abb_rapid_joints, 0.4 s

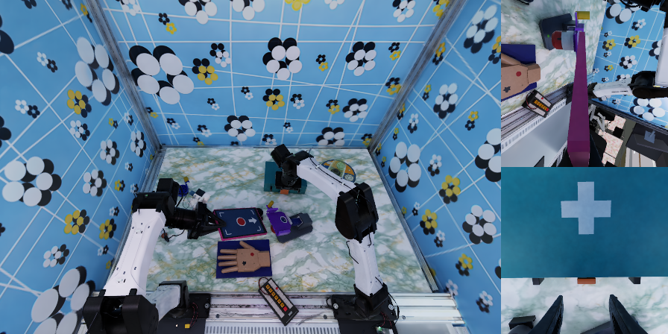R joints 31 127 111 -61 10 35, 432 -81 85, 27 -3 -96, -9 -100 1, 44. L joints 2 66 61 -80 64 -13, 178 159 248, 5 -89 -45, 19 -43 88, 9. Camera -119 67 883, 64 0 -77, 1 -100 0
T_ROB_R: MoveAbsJ [31.3,126.6,110.8,-60.9,9.7,34.6], vmax, fine, tool0;
T_ROB_R: g_MoveTo 44.0;
T_ROB_L: MoveAbsJ [2.1,66.1,60.8,-80.4,63.9,-13.4], vmax, fine, tool0;
T_ROB_L: g_MoveTo 8.9;

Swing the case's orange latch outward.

T_ROB_R: MoveAbsJ [30.8,129.4,108.8,-56.5,9.9,34.3], vmax, fine, tool0;
T_ROB_R: g_MoveTo 44.1;
T_ROB_L: g_MoveTo 0.0;
